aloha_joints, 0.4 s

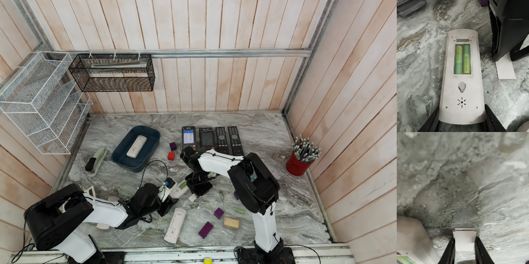R joints 39 113 75 -52 -11 87, 250 -57 14, -14 15 -98, -74 -68 0, 24. L joints -47 92 21 33 -1 -1, 240 45 13, 53 -57 -63, -73 -68 0, 48. Camera -138 -68 891, 64 -1 -77, -2 -100 -1
[-0.825, 1.608, 0.365, 0.570, -0.015, -0.016, 0.52, 0.685, 1.973, 1.304, -0.910, -0.194, 1.513, 0.26]

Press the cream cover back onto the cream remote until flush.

[-0.825, 1.608, 0.365, 0.570, -0.015, -0.016, 0.45, 0.686, 1.930, 1.381, -1.045, -0.193, 1.514, 0.21]
